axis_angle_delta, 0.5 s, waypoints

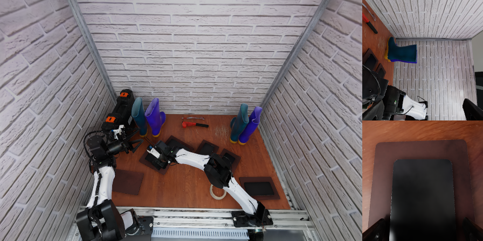R 359 198 22, 29 48 -83, 86 -51 0, 93. L 342 256 329, 51 -86 0, 2 1 100, 93. Camera -78 74 936, 64 -4 -77, -6 -100 1

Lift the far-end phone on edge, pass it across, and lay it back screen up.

right position: 0.0 0.2 0.1; rotation: 0.91 -0.39 0.15 0.8; gripper: 9.0
left position: 0.0 0.0 -0.1; rotation: 0.84 0.51 -0.16 0.9; gripper: 9.4
